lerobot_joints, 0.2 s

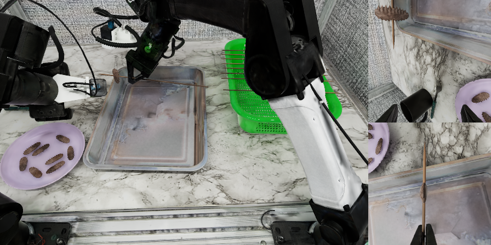R joints 41 133 125 -58 -26 -29, 361 106 129, -1 55 -83, 96 -22 -16, 2. L joints -24 56 40 -34 -19 69, 274 238 154, 70 2 -72, -71 -5 -70, 67. Camera -124 -39 500, 66 2 -75, 0 -100 -2
{"right_j1.pos": 40.8, "right_j2.pos": 133.2, "right_j3.pos": 125.1, "right_j4.pos": -58.3, "right_j5.pos": -25.9, "right_j6.pos": -28.6, "right_grip.pos": 2, "left_j1.pos": -24.2, "left_j2.pos": 55.8, "left_j3.pos": 40.4, "left_j4.pos": -33.7, "left_j5.pos": -18.6, "left_j6.pos": 68.8, "left_grip.pos": 74}

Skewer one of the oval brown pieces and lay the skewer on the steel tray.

{"right_j1.pos": 39.5, "right_j2.pos": 137.7, "right_j3.pos": 129.7, "right_j4.pos": -53.9, "right_j5.pos": -18.6, "right_j6.pos": -38.1, "right_grip.pos": 0, "left_j1.pos": -18.3, "left_j2.pos": 59.2, "left_j3.pos": 46.6, "left_j4.pos": -50.3, "left_j5.pos": -14.1, "left_j6.pos": 66.1, "left_grip.pos": 75}
